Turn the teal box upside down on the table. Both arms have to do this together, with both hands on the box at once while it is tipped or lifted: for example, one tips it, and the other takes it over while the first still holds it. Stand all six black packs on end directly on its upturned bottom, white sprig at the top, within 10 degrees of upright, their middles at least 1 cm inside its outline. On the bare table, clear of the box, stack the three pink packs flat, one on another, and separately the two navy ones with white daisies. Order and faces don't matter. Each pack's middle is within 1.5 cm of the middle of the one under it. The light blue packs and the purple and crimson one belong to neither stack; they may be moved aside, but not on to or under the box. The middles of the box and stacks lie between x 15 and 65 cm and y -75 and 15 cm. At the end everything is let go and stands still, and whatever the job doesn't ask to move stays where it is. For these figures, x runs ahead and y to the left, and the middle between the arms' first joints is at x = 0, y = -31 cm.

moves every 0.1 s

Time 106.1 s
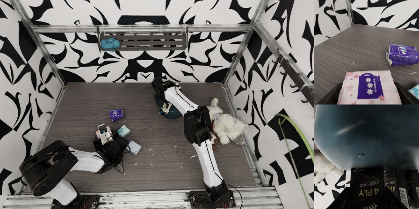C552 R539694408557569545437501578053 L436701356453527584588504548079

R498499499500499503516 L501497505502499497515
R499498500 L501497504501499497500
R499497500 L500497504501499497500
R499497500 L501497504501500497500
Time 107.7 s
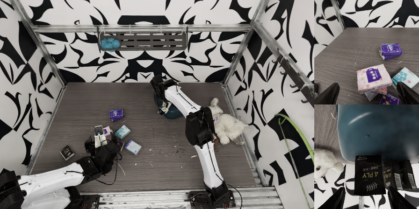C552 R537687405553570547435498576062 L437688345469533589595515528087

R492478492503500502500 L474506482475511526500
R493478491503501503500 L472505485474509526500
R495476489505502504500 L473506487473509524500
R497474486506504505500 L474508487473509523500
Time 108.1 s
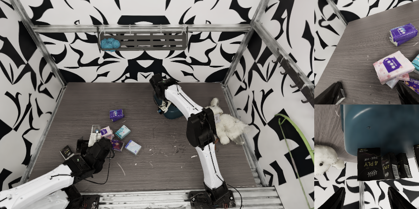C552 R536682403552570549435495576062 L428688342465546582591539516087

R499475483507505506500 L474511487472508520500
R502480481506506506500 L474512488472508519500
R504487480505506506500 L476512489472508516500
R505489480505506506500 L477512490471509514500
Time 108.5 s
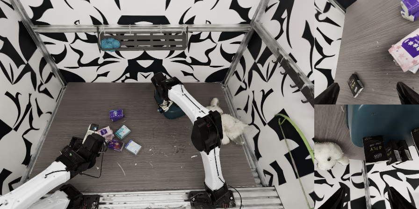C552 R538675397550570550439488578062 L418691339459560569583555502087

R506491481506507507500 L478513490470509512500
R506490482507507507500 L479513491470509510500
R506491484508507508500 L481514491470510507500
R506492486508507508500 L482514492470511504500
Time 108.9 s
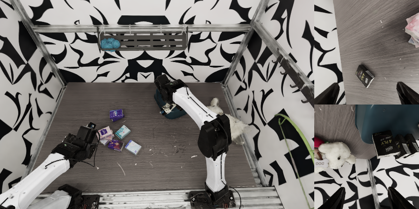C552 R541672391550570550443483580062 L410694338455572552578560485087

R507493487508508508500 L482514492471512500500
R507493488508508508500 L483514493471512498500
R509495488508508508500 L485514493472514494500
R509496488508508508500 L487515494472515492500
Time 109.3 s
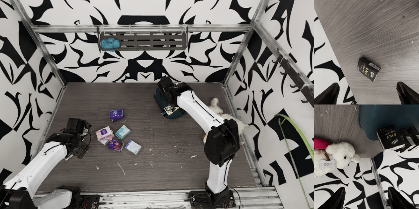C552 R544670385548571552449475582062 L401699336458586529578550463087

R509496489508508508500 L488515493474516488500
R509496490508509508500 L489515494476516486500
R509498491508509508500 L490515494479517482500
R509499491508509508500 L492514494481518480500
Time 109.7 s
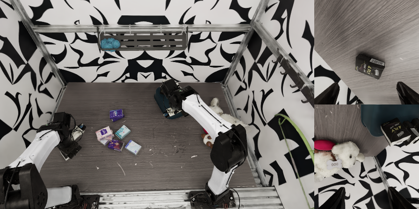C552 R547669380548570553456468584062 L393704335472595511580530448087

R506500495506507506500 L499509495487516484500
R505499496506507506500 L502509496490516484500
R505500497506507506500 L504508496492515483500
R505501496505507506500 L501508496493512484500
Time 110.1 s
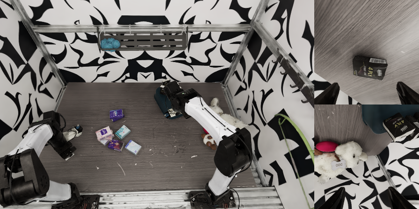C552 R549668378547570553460463584062 L390707334484599504577515438087

R505501496505506506500 L501507497494510486500
R504500497505505506500 L504505497496509488500
R504502497505505505500 L503504497497508490500
R502501500504505504500 L505502497498506492500
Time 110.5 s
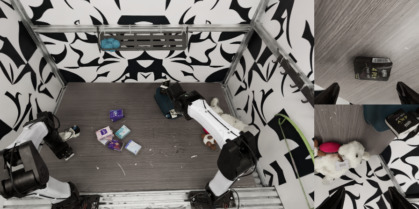C552 R551668376547571553465460585062 L387709334494600501574505433087

R501501501504504504500 L505503497498505493500
R502502500504504504500 L506505497499504494500
R502502499504504503500 L505506496499503495500
R502501501503504503500 L506504497499502496500
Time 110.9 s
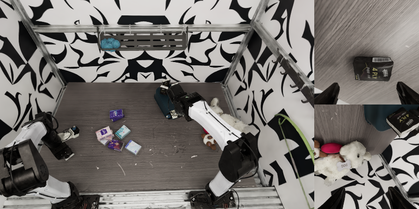C552 R552669375547571553467458585062 L386710334496600501573503431087

R500499503503503503500 L507504497499502496500
R500500503503503502500 L508504496498502496500
R500500503503503502500 L508504496499502496500
R500500503503502502500 L508504496499502496500
